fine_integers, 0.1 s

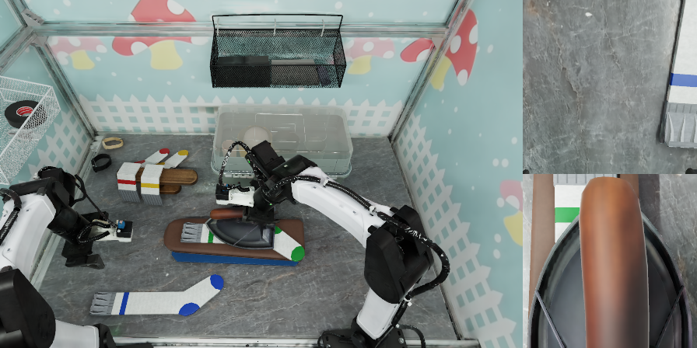R 299 -33 159, 11 45 -89, 99 -11 7, 28. L 235 330 135, -1 -17 -99, -100 -2 1, 84. Camera -114 -30 871, 61 -6 -79, -7 -100 2
29922,-3261,15851,-20850,-18959,-5737,2795,23516,32976,13477,21536,-21037,1727,8373

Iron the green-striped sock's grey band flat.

27305,-1020,12079,-21187,-18570,-2996,0,23514,32975,13478,21546,-21018,1724,8374
